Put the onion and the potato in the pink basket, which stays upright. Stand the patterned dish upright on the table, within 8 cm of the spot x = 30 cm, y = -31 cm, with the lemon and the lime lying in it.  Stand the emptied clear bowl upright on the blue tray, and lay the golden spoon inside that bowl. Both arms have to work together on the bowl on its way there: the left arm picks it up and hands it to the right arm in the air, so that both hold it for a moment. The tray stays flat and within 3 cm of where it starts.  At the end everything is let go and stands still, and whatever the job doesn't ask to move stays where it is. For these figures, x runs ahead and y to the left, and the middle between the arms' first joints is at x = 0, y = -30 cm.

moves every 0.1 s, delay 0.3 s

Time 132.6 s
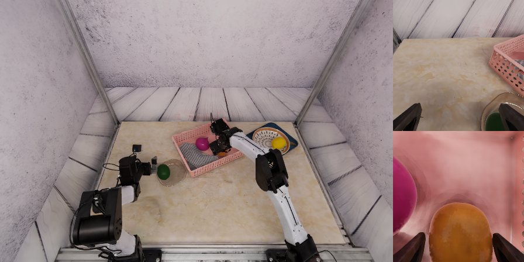C548 R534723416498591542589482541082 L439701385510539592600495491095

R497478499
R498455496500498499500
R497433495502496498500
R508422487503490493500
R521419478502485488500
R539425466502481483500
R550426462505478482500
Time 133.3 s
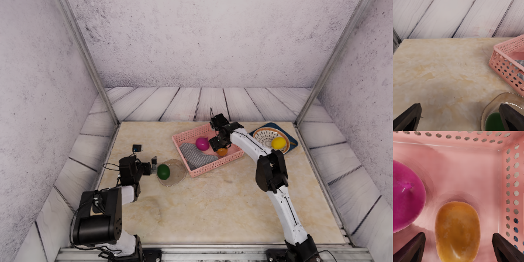C548 R533712417498590543589481542082 L439701385510539592600495491095

R562445457506477481500
R569462462507477482500
R572485475509477483500
R570498487510476483500
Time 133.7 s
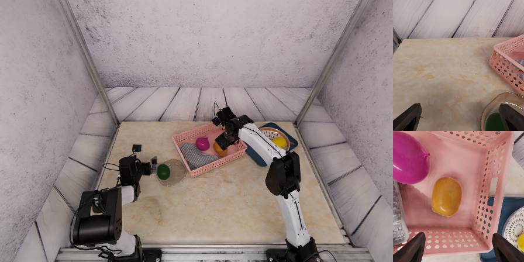C548 R543694405504591542576470557082 L439701385510539592600495491095

R567508499511475484494
R565509507512474484494
R561509513513473485489
R557508517513473486489
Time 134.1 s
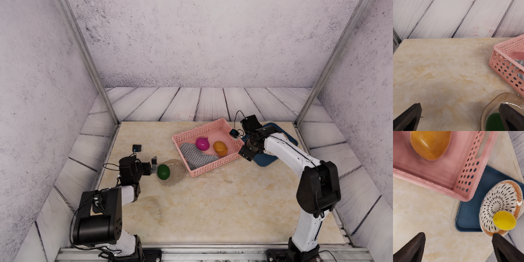C548 R568695391512589543557458571081 L439701385510539592600495491095

R546504519513475488489
R538501520513476489489
R525494519512480492489
R516490517511483494489
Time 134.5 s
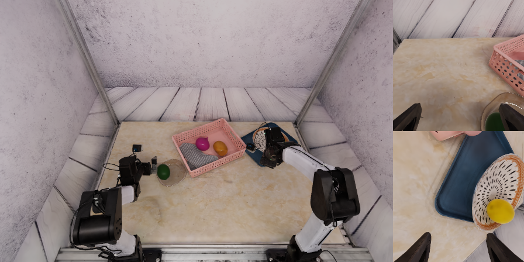C548 R592706389517587547536450579066 L439701385510539592600495491095

R505486515509488497489
R500487511507491499489
R497487508506494500489
R497489506505495501489
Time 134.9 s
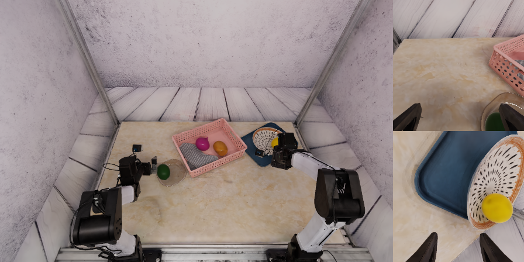C548 R603710392516583554520444580049 L439701385510539592600495491095

R497490505504496501492
R497489504504497501500
R498490504503498501500
R500491503503499501500
